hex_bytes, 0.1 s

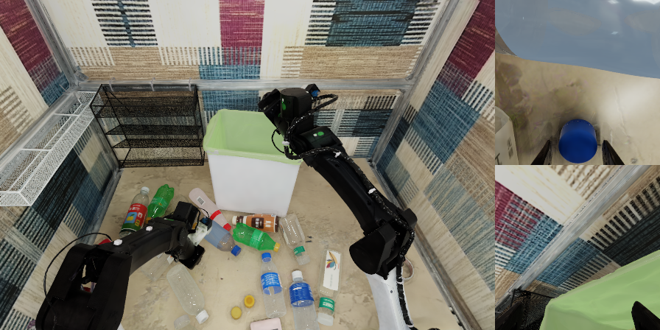R 93 412 656, -14 21 97, 66 75 -7, 92. L -163 782 358, 10 98 17, 84 1 -54, 40. Camera 804, 1 71 70, 100 -1 0

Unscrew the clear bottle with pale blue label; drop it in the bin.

7957CB7887ED7A57A20008188017747FD7F58058E0
